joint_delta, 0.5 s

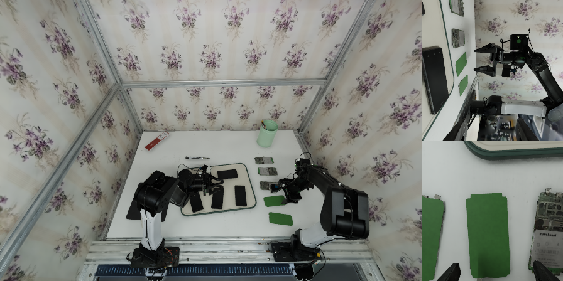R joints -14 89 51 -56 -21 -107, 238 -299 54, 4 35 -93, 100 5 6, 68. L joints -25 114 34 75 63 -88, 276 6 120, 3 -100 -4, 4 -4 100, 45. Camera -123 60 899, 67 -2 -75, -4 -100 -1

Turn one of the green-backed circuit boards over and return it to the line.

R502507506465499489499 L498503510528512488499
